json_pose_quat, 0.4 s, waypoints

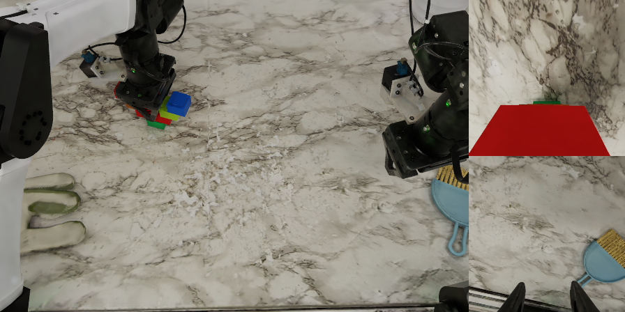R 216 -253 127, 15 4 -99, 28 -96 0, 48. L 385 132 43, -1 0 -100, 94 -33 -1, 31. Camera -115 1 697, 52 -1 -86, -2 -100 0
{"right": {"position": [0.216, -0.253, 0.127], "rotation": [0.010, -0.987, -0.141, -0.080], "gripper": 0.048}, "left": {"position": [0.385, 0.132, 0.043], "rotation": [0.002, -0.817, -0.577, 0.005], "gripper": 0.031}}

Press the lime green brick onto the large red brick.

{"right": {"position": [0.216, -0.253, 0.126], "gripper": 0.047}, "left": {"position": [0.385, 0.131, 0.038], "rotation": [0.003, -0.817, -0.577, 0.005], "gripper": 0.020}}
